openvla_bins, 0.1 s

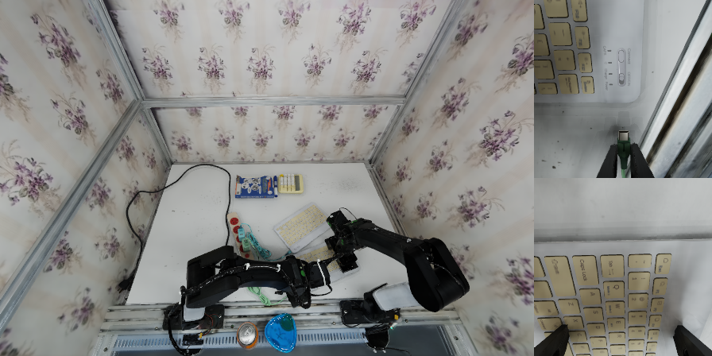R 282 325 878, -1 66 75, 34 71 -62, 90. L 102 414 786, 11 61 79, 36 72 -60, 9. Camera 892, 1 -65 -76

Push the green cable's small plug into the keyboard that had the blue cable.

128 128 128 128 128 128 255 129 128 129 128 128 128 0
